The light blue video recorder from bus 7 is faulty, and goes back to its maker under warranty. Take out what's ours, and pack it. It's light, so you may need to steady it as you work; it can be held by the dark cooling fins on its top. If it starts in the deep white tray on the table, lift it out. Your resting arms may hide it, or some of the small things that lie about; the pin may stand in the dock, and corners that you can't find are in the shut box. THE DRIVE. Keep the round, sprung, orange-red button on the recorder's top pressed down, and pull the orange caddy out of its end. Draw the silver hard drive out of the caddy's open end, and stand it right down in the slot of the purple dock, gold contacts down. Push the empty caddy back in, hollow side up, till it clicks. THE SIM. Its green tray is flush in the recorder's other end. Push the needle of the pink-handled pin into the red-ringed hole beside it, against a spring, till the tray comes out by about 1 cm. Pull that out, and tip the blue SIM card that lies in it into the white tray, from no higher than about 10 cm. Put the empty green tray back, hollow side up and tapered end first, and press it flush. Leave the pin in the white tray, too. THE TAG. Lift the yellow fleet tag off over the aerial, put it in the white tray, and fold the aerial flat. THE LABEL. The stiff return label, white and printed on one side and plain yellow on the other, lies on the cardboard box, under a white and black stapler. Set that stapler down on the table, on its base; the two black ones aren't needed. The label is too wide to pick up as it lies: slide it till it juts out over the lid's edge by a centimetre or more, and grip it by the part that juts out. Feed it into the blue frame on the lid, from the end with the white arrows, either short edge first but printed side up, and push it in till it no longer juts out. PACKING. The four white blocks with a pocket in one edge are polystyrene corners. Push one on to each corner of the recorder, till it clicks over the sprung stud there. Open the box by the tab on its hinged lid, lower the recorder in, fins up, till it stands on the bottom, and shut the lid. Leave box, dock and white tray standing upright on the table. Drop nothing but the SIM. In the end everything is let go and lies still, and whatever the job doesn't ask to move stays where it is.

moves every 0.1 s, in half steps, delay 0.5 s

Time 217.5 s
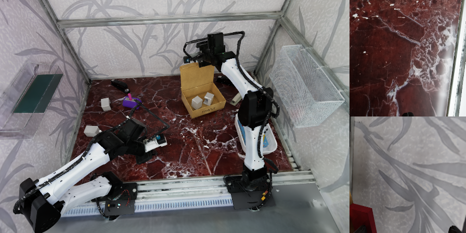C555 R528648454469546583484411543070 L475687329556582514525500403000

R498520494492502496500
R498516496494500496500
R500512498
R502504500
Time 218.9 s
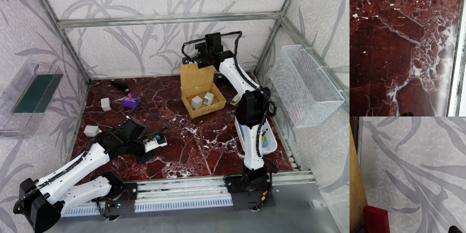C555 R527650453471550581482414547070 L475687329556582514525500403000

R573498345489506483500
R557540351472502463500
R525580387461498446500
R492618422447492433500
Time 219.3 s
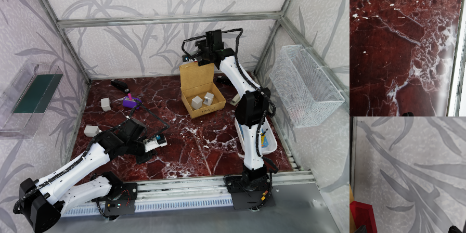C555 R528651451471553580481415549070 L475687329556582514525500403000

R484654425436490423500
R489652427434490419500
R502640424436490417500
R507618428444490421500
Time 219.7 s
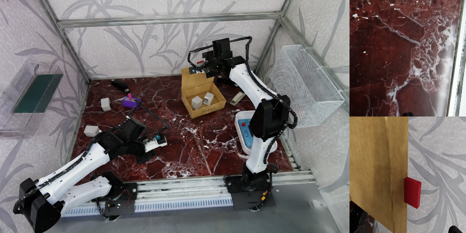C555 R536651430479562575472422556070 L475687329556582514525500403000

R509602430447488425500
R507588446459488438500
R502578462468488448500
R522566469474492461500
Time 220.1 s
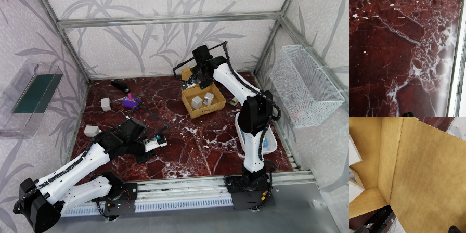C555 R527673423500585553446456571070 L475687329556582514525500403000

R539556474479496471500
R545534474483498477500
R537520478487498483500
R529502485493498488500
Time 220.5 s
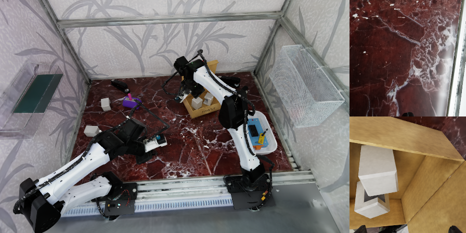C555 R522688418521590538433485573070 L475687329556582514525500403000

R529500485492500490500
R529500485492500490500
R529502485492500490500
R525500485492500490500
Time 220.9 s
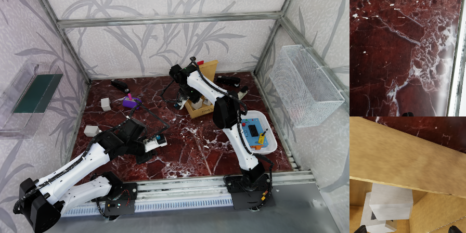C555 R523695416528590533431495572070 L475687329556582514525500403000

R519494489494500494500
R510490492
R504490496
R502490498
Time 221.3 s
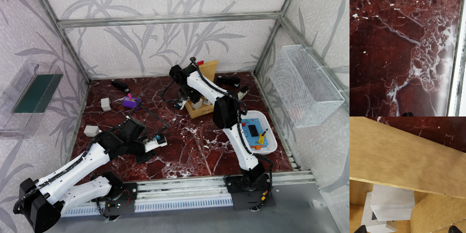C555 R524696416530590532431497572070 L475687329556582514525500403000

R500490500
R498490502
R498494502
hold
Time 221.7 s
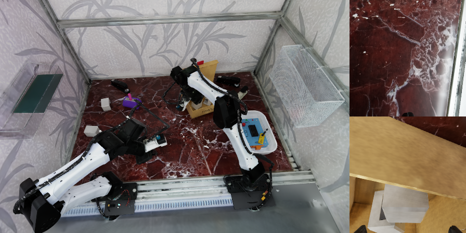C555 R526696415533590530431501572070 L475687329556582514525500403000

hold
hold
R501516512504500502500
R507534522506498504500
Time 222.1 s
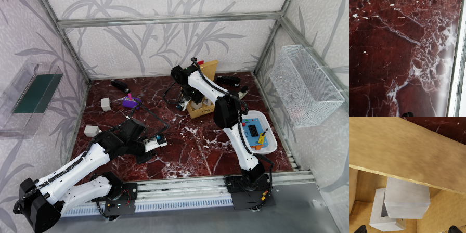C555 R526695415532590530431501572070 L475687329556582514525500403000

R513548523
R515550523502500502500
R507542522
R503536516
R502538508498498500500
R502536504
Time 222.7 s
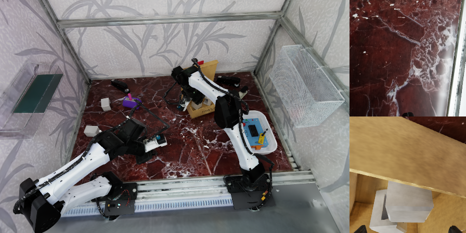C555 R528699415533590529431502572070 L475687329556582514525500403000

R500526504
R498526502
R498526498
R498524498
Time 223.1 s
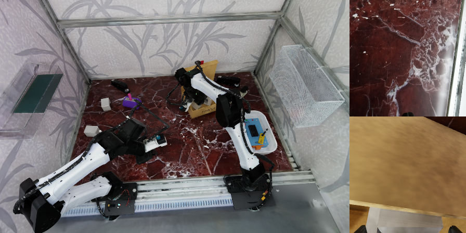C555 R531703418533590530431501572070 L475687329556582514525500403000

R498524496
R498524496
R498522496
R498516498
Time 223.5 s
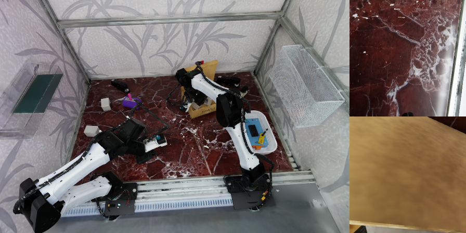C555 R531703418532589531431500572070 L475687329556582514525500403000

R498514498
R498512498
R498510498498500500460
R498510498498500500460
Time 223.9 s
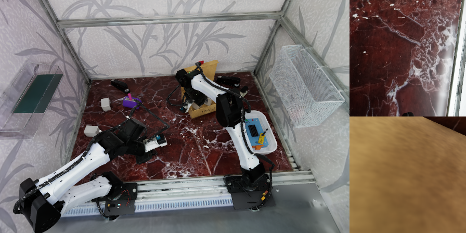C555 R531704418532589531431500572070 L475687329556582514525500403000

R498508498498500500460
R500508498498500500460
R500508498498500500460
R500508498498500500460
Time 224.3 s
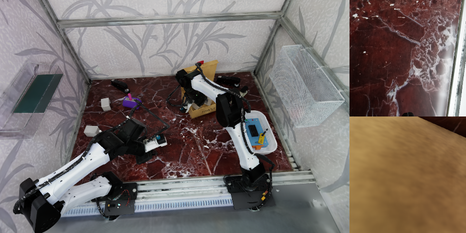C555 R531705418532589531431500572051 L475687329556582514525500403000

R500508498
R500508498
R500508498
R500508498
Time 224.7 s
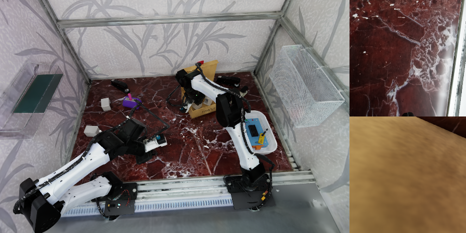C555 R531705418532590531431500572044 L475687329556582514525500403000

R500508498
R500508498
R500506498
R500506498
R502486494496500498490
R506466490494500496490
R504436494500500500490
R502410498508500502490
R500382500516500507490
R498360500522498509490
R467342482525488513490
R436330465525478517490
R396328447525468521490
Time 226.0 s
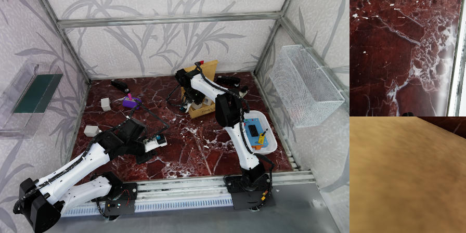C555 R530703418533590529430502572044 L475687329556582514525500403000

R371338436523462523490
R372352422519464527490
R386360412515466531490
R395364401508472540490
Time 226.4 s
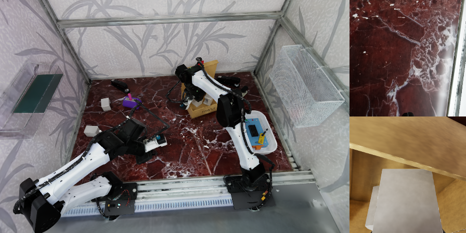C555 R528692417529590533428498570044 L475687329556582514525500403000

R393358395504476552490
R387346392495484572490
R385344390486492585490
R400368415472506593490
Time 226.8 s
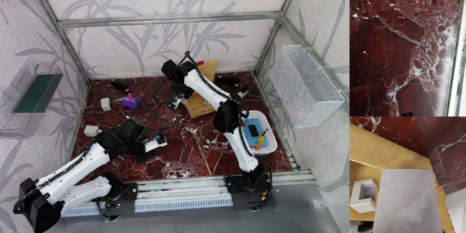C555 R506678406512590543417486553044 L475687329556582514525500403000

R413400440456516592490
R421426476446522590490
R422436506442528591490
R422464538438530587490
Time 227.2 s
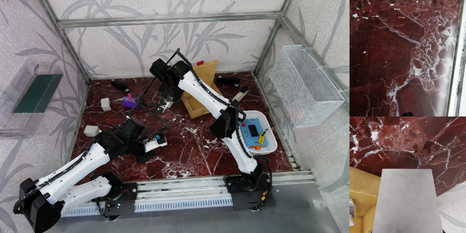C555 R487664392483590540417465544044 L475687329556582514525500403000

R419496552432526583490
R417516556432520579490
R415534560432516577490
R424560550435508567490
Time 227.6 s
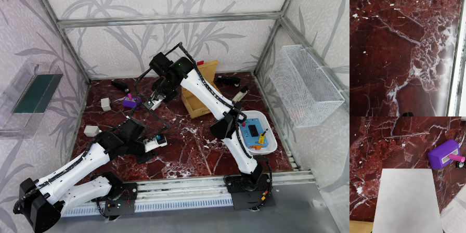C555 R476659386454587519438453562044 L475687329556582514525500403000

R432574541439504561490
R443574519449498554490
R452568506458496546490
R458546500472494541490
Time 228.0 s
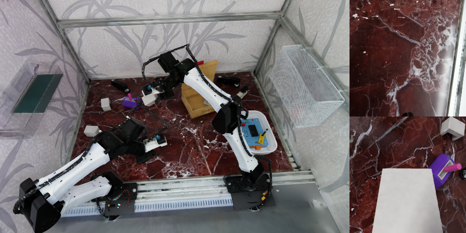C555 R469673395433574499463467587044 L475687329556582514525500403000

R464532502482494535490
R474512505493496528490
R480500507499496524490
R484486509503498520490
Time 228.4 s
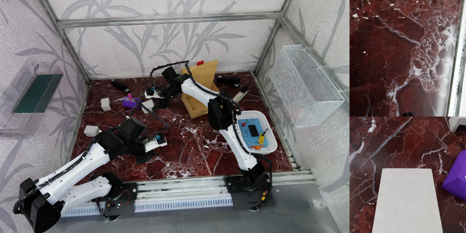C555 R464699399421559480472494596044 L475687329556582514525500403000

R485480511505498518490
R488486509503498514490
R490496508502498510490
R492494506500500508490
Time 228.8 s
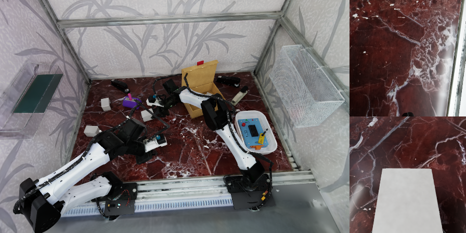C555 R462713397418551474471502596044 L475687329556582514525500403000

R494492506
R496492504
R496490504
R496490504500502502524
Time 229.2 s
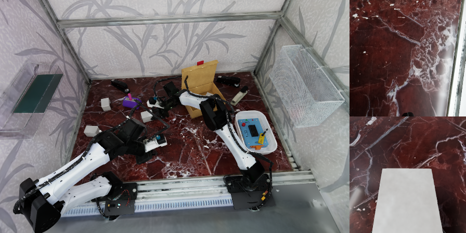C555 R461714398416547474470500595044 L475687329556582514525500403000

R496490504500502500524
R496490504500502500522
R496488504
R496484506
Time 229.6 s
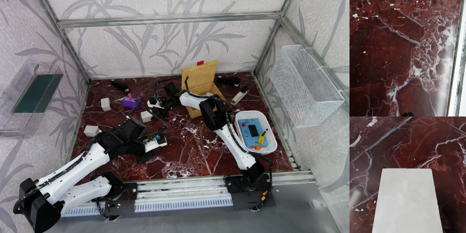C555 R460715398415545473470499595044 L475687329556582514525500403000

R496484506
R498486500504498502500
R500488496504496502500
R520478503
